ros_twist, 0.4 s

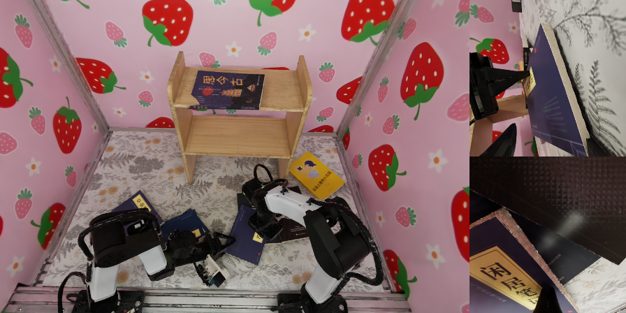R 212 -173 32, -9 -4 -99, -71 -69 10, 0. L 177 -50 35, 35 -87 -35, -12 32 -94, 60. Camera -120 -62 872, 64 0 -77, 1 -100 1

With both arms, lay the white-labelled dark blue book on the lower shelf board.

right_twist: {linear: {x: -0.001, y: -0.002, z: 0.000}, angular: {x: 0.00, y: 0.00, z: -0.01}}
right_gripper: {position: 0.000}
left_twist: {linear: {x: 0.019, y: -0.042, z: 0.018}, angular: {x: 0.03, y: 0.02, z: 0.01}}
left_gripper: {position: 0.050}
